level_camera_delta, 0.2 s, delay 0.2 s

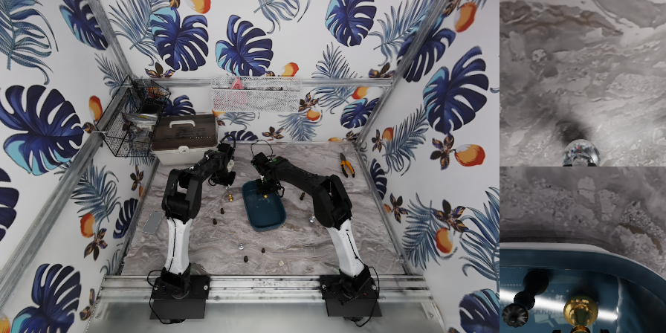R 79 839 518, -4 98 18, 97 0 23, 23. L -115 845 566, 5 98 17, 96 0 -29, 12. Camera 887, 0 78 62, 100 0 0

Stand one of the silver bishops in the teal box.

R519429461501484500507 L506417497502498500495
